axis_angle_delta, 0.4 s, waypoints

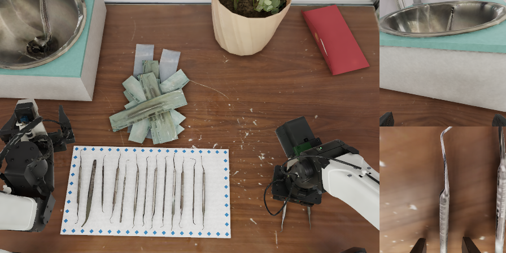R 188 -239 14, -1 0 -100, -22 -98 0, 35. L 354 327 96, 95 22 -21, 20 -97 -10, 92. Camera -2 -1 850, 40 -1 -92, -1 -100 1

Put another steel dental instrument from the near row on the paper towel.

right position: 0.0 0.0 0.0; rotation: 0.53 0.26 0.81 0.2; gripper: 0.0
left position: 0.0 0.0 0.0
